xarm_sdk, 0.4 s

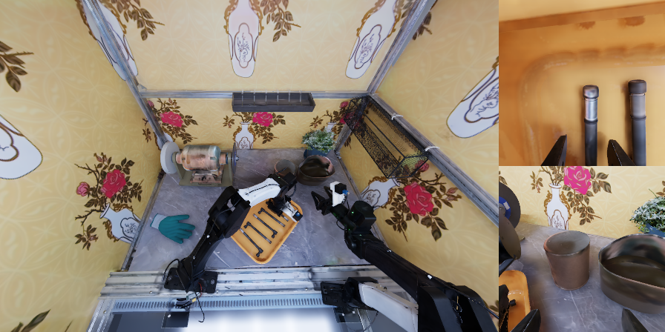R 347 -208 182, 87 46 -18, 46 -89 0, 64. L 307 -60 29, -9 -26 -96, -77 63 -10, 31. Camera -45 74 796, 64 5 -77, 8 -100 0
right.set_servo_cartesian([347.1, -208.1, 181.7, -179.1, -79.8, 26.8])
right.set_gripper_position(615)
left.set_servo_cartesian([307.3, -60.0, 29.0, -174.2, -14.7, -130.9])
left.set_gripper_position(297)

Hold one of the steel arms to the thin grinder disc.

right.set_gripper_position(608)
left.set_servo_cartesian([303.3, -60.1, 21.4, -175.2, -15.1, -131.1])
left.set_gripper_position(286)
